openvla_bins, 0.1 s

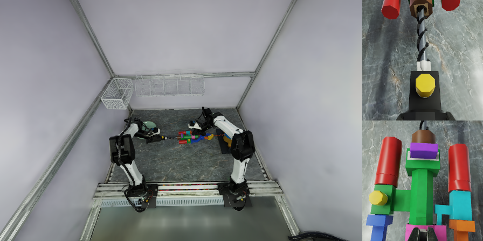R 95 103 871, -69 52 50, -6 -73 68, 8. L -174 142 885, 82 32 47, 3 80 -60, 31. Camera 889, -1 -62 -78

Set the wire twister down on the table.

129 128 127 128 126 129 0 129 128 127 128 129 127 0
